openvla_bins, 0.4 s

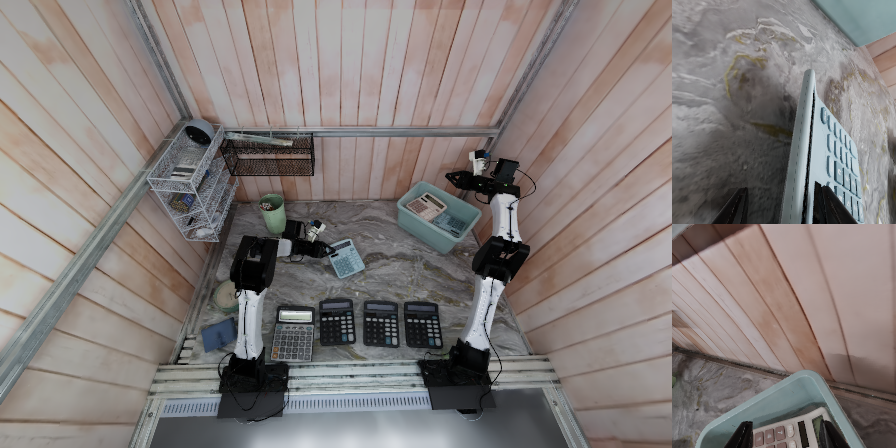R 456 -188 978, -59 -39 71, 78 -6 62, 38. L -26 109 1027, 88 15 45, 45 1 -89, 41. Camera 893, 0 -63 -78

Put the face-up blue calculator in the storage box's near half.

128 128 128 128 128 128 111 128 128 126 126 128 127 44
